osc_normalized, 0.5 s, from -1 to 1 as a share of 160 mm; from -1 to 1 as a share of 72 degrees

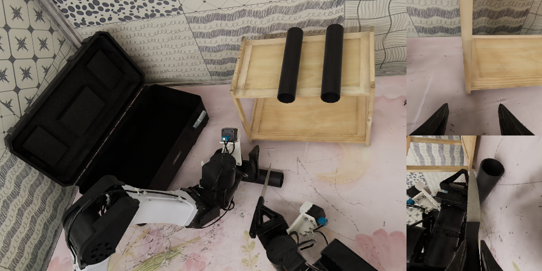R 294 -33 67, 81 53 -25, -20 -15 -97, 19. L 469 35 50, 91 -13 -38, -13 -99 4, 61. Camera 0 -205 866, 50 36 -79, 19 -93 -30

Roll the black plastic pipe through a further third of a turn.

[0.329, 0.016, -0.030, 0.016, -0.013, -0.063, 1.00, 0.000, 0.000, 0.000, -0.001, -0.001, -0.001, -0.29]
